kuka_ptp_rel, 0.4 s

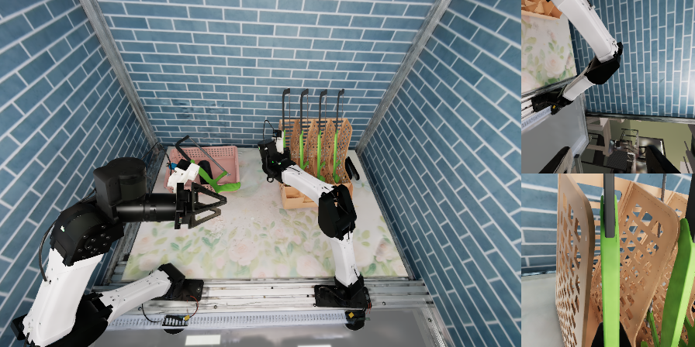R joints 36 125 105 -14 56 10, 537 -88 207, 86 -39 -33, -29 -90 31, 8. L joints -34 52 95 -65 40 -68, 92 115 459, 23 -93 -28, -7 -30 95, 59. Camera -148 34 882, 63 -2 -78, 3 -100 5

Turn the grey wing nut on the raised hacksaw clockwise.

R: PTP_REL {A1 0.37, A2 1.97, A3 1.52, A4 -0.47, A5 2.67, A6 0.63}
R: GRIP(0.0)
L: PTP_REL {A1 0.26, A2 0.05, A3 0.13, A4 -0.21, A5 0.25, A6 0.16}
L: GRIP(59.7)
